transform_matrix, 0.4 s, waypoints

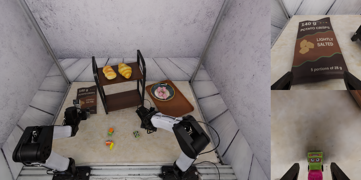R 285 -153 36, 33 -9 -94, -27 -96 0, 54. L 388 333 86, 87 11 -48, 11 -99 -4, 87. Camera -130 -59 886, 66 0 -75, -1 -100 -1
right matrix: 0.902 -0.274 0.334 0.285 -0.259 -0.962 -0.091 -0.153 0.346 -0.004 -0.938 0.036; gripper: 0.054
left matrix: 0.485 0.107 0.868 0.388 0.021 -0.994 0.110 0.333 0.874 -0.035 -0.485 0.086; gripper: 0.087

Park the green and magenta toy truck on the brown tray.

right matrix: 0.911 -0.264 0.316 0.285 -0.249 -0.964 -0.090 -0.153 0.328 0.003 -0.945 0.029
left matrix: 0.485 0.107 0.868 0.389 0.021 -0.994 0.111 0.333 0.874 -0.035 -0.484 0.086
